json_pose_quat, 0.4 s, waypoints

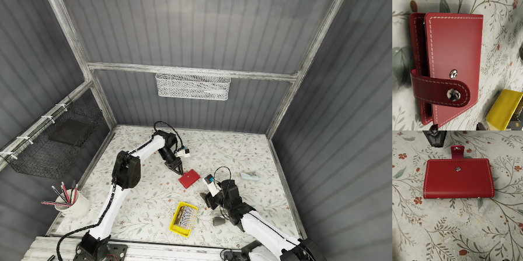R 262 -128 79, 58 56 -59, 70 -72 0, 59. L 368 19 55, -43 -56 -71, -50 -51 70, 29. Camera -78 -69 843, 70 1 -71, 5 -100 3
{"right": {"position": [0.262, -0.128, 0.079], "rotation": [0.171, -0.827, -0.336, -0.418], "gripper": 0.059}, "left": {"position": [0.368, 0.019, 0.055], "rotation": [0.366, 0.861, -0.336, -0.105], "gripper": 0.029}}

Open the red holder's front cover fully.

{"right": {"position": [0.262, -0.128, 0.078], "rotation": [0.170, -0.828, -0.335, -0.416], "gripper": 0.060}, "left": {"position": [0.366, 0.018, 0.050], "rotation": [0.368, 0.861, -0.334, -0.109], "gripper": 0.030}}
